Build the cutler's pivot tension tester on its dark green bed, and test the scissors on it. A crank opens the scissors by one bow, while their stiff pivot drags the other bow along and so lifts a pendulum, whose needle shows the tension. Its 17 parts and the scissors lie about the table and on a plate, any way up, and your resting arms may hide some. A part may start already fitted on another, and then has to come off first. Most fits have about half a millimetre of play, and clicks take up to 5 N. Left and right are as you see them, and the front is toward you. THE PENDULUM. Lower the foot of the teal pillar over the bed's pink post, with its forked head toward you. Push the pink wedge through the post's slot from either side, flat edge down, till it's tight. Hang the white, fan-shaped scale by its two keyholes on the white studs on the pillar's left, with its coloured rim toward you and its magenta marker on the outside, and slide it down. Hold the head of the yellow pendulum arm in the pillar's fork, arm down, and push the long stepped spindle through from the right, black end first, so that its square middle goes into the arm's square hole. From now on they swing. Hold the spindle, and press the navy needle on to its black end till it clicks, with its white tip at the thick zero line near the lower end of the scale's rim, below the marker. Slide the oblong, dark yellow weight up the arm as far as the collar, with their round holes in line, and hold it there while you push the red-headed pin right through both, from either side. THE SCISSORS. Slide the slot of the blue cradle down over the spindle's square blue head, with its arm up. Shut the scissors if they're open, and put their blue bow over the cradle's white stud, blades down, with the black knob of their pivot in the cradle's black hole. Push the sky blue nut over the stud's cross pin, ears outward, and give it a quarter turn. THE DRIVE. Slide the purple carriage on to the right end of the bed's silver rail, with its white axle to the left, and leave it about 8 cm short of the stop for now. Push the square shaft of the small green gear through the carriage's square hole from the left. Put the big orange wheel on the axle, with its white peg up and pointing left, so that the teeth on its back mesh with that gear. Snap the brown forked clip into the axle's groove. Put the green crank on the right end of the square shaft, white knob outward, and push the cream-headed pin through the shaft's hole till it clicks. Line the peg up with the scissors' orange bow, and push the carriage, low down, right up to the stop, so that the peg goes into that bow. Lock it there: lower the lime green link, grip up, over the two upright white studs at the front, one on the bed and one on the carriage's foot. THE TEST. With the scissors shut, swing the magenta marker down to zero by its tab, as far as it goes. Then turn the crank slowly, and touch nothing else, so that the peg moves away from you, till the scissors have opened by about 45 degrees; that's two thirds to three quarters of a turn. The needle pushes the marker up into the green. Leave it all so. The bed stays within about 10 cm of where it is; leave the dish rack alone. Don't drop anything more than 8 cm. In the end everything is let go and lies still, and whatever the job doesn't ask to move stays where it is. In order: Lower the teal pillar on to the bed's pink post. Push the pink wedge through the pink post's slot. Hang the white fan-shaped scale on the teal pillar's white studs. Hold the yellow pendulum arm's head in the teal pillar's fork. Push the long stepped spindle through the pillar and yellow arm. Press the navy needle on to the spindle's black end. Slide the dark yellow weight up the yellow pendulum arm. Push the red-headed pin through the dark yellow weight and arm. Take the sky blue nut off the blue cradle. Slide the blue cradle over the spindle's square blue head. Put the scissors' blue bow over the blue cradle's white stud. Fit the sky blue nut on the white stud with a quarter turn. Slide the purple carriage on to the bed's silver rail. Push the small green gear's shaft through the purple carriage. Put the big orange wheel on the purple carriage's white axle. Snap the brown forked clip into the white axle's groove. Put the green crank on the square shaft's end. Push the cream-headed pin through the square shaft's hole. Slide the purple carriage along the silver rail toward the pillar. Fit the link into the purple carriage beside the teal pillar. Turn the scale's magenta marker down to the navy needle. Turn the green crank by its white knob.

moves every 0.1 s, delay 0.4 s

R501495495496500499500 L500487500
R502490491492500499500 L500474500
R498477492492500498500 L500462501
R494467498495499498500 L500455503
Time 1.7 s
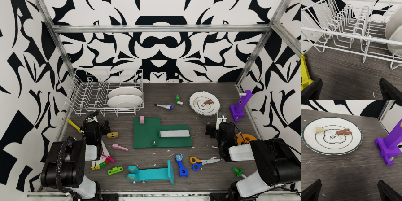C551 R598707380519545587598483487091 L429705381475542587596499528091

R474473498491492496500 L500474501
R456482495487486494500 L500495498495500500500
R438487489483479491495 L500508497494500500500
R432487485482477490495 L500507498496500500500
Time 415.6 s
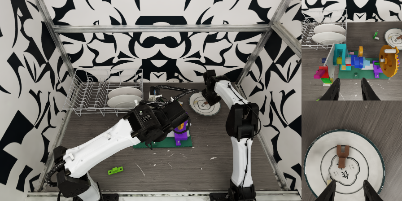C551 R591707420533590527544510411044 L506640350496565576600503503033

R521495501503506491500 L500497500
R519494503503506492500 L500498500
R518494504503505493500
R516494504503505494500
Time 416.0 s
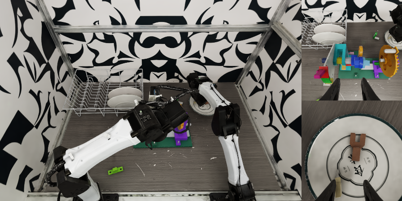C551 R585711423541587527546506411044 L506640351496565576600502503033

R513496504503503495500
R507499502502502497500
R502502501
R499503500
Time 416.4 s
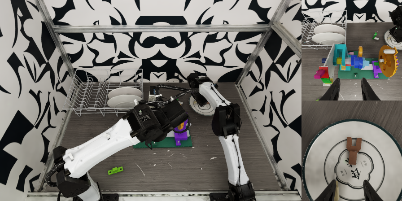C551 R587710423545585527543505410044 L506639351496565576600502503033

R498504500
R498504500
R498504500
R498504499
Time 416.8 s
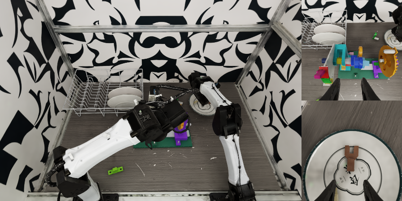C551 R590709423549583527541506409044 L506639351496565576600502503033

R498504499
R498503499
R499502499
R498502500
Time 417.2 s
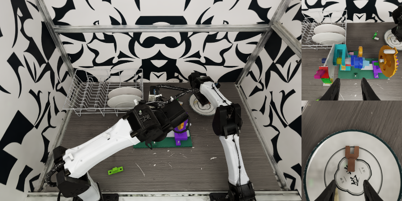C551 R590709424549583528541506409044 L506639351496565576600502503033

R498501500
R499499500
hold
hold
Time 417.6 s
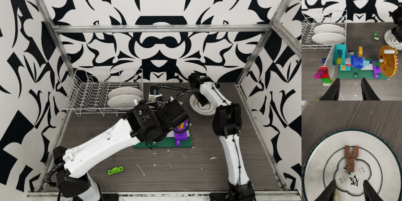C551 R590710423549583527541505409044 L506639351496565576600502503033

R499498500
R499499500
R504502503501502494500
R508505505503504488500
R511511508503504488500
R511514508503503489500
R512514508502502493500
R514512508503502495500
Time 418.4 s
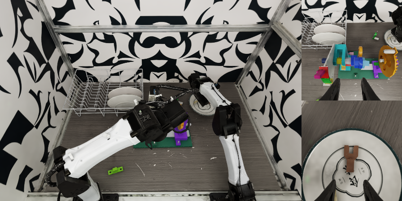C551 R591711424551581527540505409044 L506639351496565576600502503033

R511506507502501496500
R509502504502501497500
R509501502501501497500
R510500501500501497500
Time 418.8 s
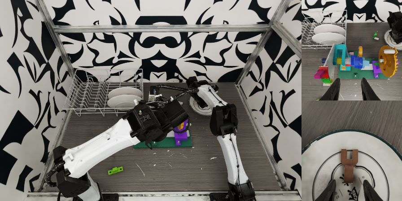C551 R593717425557578525539501408044 L506639351496565576600502503033

R509500500500501496500
R509500500500501496500
R508500500500501497500
R505501500
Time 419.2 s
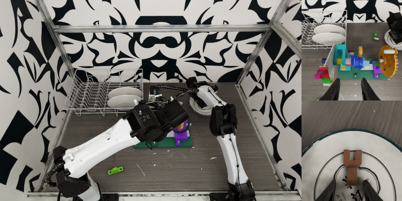C551 R593718426557578527539503408044 L506639351496565576600502503033

R503502499
R501502499
hold
hold
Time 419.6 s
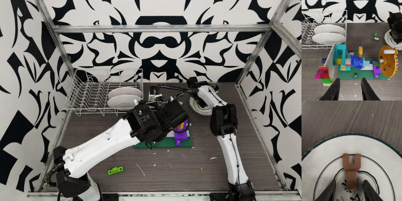C551 R595718426559576527538503408044 L506639351496565576600502503033

hold
R499501500500500500463
R499501500500500500463
R499501500500500500482
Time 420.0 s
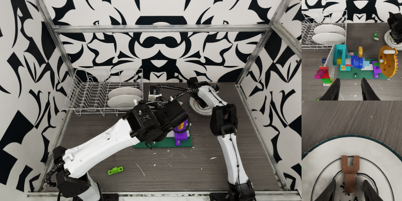C551 R596718426560576526538502408044 L506639351496565576600502503033

R499501500500500500492
R499500500500500500492
R499501500500500500492
hold
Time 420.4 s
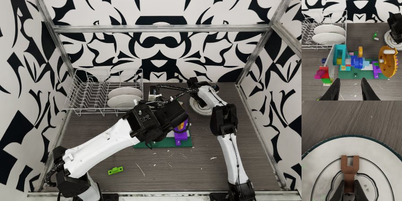C551 R596718426560576526538502408015 L506639351496565576600502503033

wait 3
R500488495 L487489500
R500476490499500500490 L474479500
R494463488500499501490 L463470499
R487451487502497502490 L458465498
R470434487507494503490 L472477496
R452419489513490505490 L487492496497503502500
R439410486516487507490 L499505497496504504500
R436410482517486508490 L504508498495503503500
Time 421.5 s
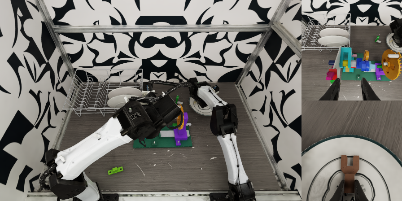C551 R596718424561575524538499408015 L499633351495563577600500506033

R444418478515488508490 L504508499496503502500
R452428476514489508490 L504508499496502502500
R462440476512491508490 L504506500496502502500
R468447475510492507490 L503505500497501502500
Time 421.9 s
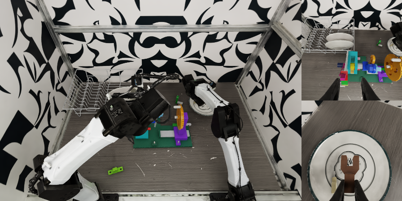C551 R583701419557575535548504412015 L492627351496562579600499506033

R472448476511492508490 L503503500
R473448476511492508490
R473447473511492509490 L499497500
R472445473512491510490 L500497500
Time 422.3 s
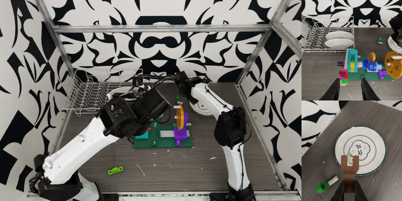C551 R568685412548573548558514420015 L493629350496564577600502504033

R475450472511492510490 L500497500
R479454473510492509490 L499498500
R483458476509493509490
R485462478508494509490
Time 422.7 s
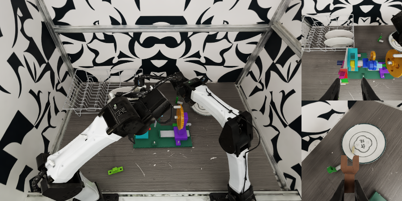C551 R559676404542572556564520426015 L493629350496565576600503503033

R486464478508494509490
R487465478508494509490
R487466477508494509490
R487465478508494509490
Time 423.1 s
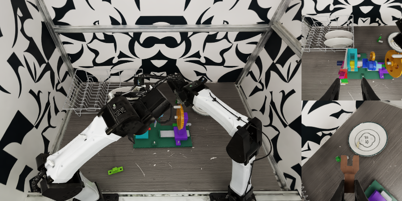C551 R553667396535570563569526433015 L493629350496565576600502503033

R487465476508494510490
R488465474508493510490
R488466471508493510490
R488465470508492510490
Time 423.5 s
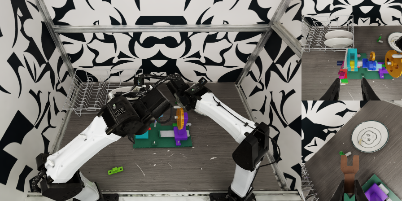C551 R550663390529569567572530437015 L493629350496565576600502503033

R488467471507492511490
R490469472507492511490
R491471473507492510490
R490473472506492510490
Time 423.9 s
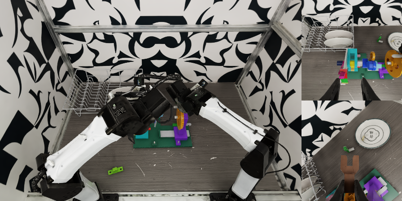C551 R546657382521567571575535444015 L493629350496565576600502503033

R489473469506491511490
R489473467506490512490
R491474465506490512490
R491474465506489512490
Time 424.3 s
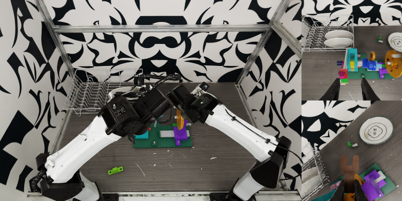C551 R543653375515565574578539450015 L493629350496565576600502503033

R493477475505492511490
R495481486504495509490
R497484494503498508490
R497487496502498508490
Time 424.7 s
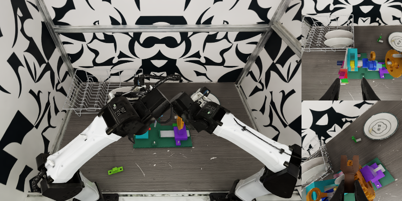C551 R540650364504563577581544460015 L493629350496565576600502503033

R498487496502498507490
R497487496502498507490
R498487496502499507490
R499489496502499505490
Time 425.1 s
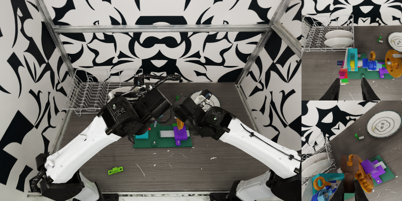C551 R540648362501562578581546463015 L493629350496565576600502503033

R499493498502499503490
R499498499
hold
R500503500
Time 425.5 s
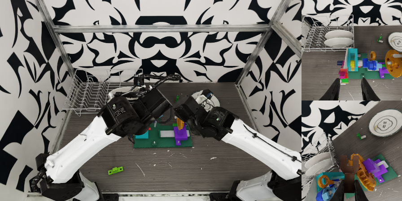C551 R539646361497561579579550464015 L493629350496565576600502503033

hold
hold
R498500492500497500490
R496499483501495501490
